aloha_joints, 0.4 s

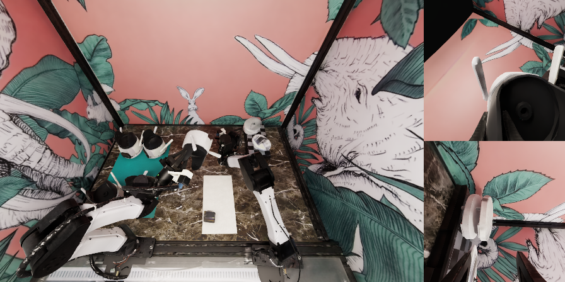R joints 27 145 93 50 59 -90, 593 -175 99, 83 -56 -2, 5 2 100, 53. L joints -35 75 20 76 3 65, 292 85 290, 72 -59 36, -1 -53 -85, 17. Camera -56 -34 795, 64 3 -77, 6 -100 1
[-0.611, 1.304, 0.345, 1.331, 0.057, 1.130, 0.17, 0.465, 2.535, 1.620, 0.873, 1.035, -1.566, 0.54]

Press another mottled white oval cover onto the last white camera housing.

[-0.609, 1.304, 0.345, 1.340, 0.057, 1.127, 0.00, 0.464, 2.536, 1.628, 0.870, 1.037, -1.563, 0.55]
